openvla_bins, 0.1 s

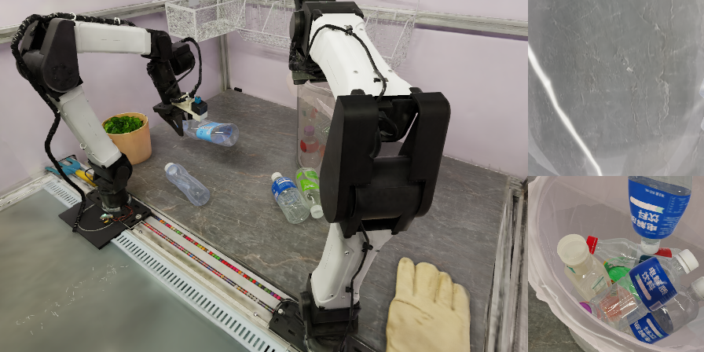R 125 -222 660, 25 -5 97, 97 0 -26, 59. L -231 -138 888, 21 79 58, -55 58 -60, 29. Camera 577, 0 -78 -63

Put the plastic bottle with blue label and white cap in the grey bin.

122 135 129 117 126 125 160 128 128 128 128 128 128 0
